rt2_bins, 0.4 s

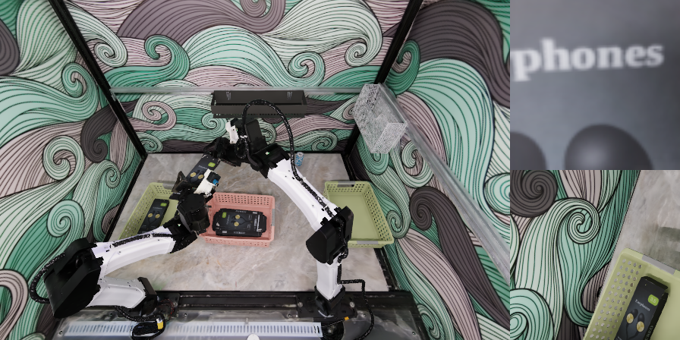R 387 79 367, 42 81 -41, 30 -55 -78, 58. L 347 162 275, 95 31 -1, 20 -64 -74, 93. Camera -133 -66 883, 65 1 -76, 0 -100 -1

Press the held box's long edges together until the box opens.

0 128 128 128 128 128 128 111 129 133 132 138 111 143 35
